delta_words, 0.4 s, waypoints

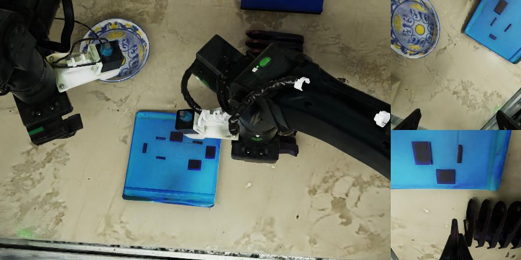R 58 792 235, 0 100 1, 12 -1 99, 7. L -231 707 273, 1 100 7, 39 6 -92, 91. Camera 860, -4 95 31, 100 4 0

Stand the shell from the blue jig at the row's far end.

R close 7 L left 3 down 6 near 11 tipnear 4 ccw 1 open 1
